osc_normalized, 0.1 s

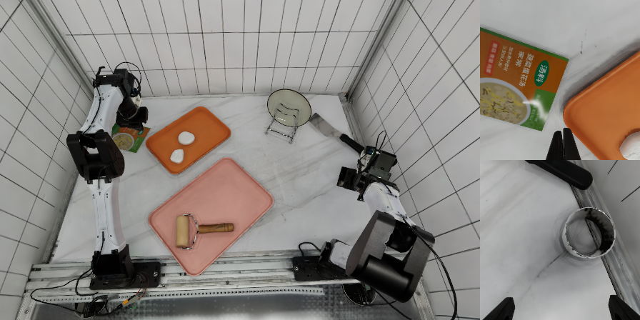R 268 -451 75, 51 -26 -82, -36 -93 7, 87. L 513 327 82, 12 -1 -99, 3 -100 1, 0. Camera -103 -25 847, 52 -3 -86, -4 -100 1

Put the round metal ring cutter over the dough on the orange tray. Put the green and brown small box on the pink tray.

[0.008, -0.017, 0.001, 0.007, -0.009, -0.016, -0.91, 0.000, 0.000, 0.000, 0.000, 0.000, 0.000, 0.99]
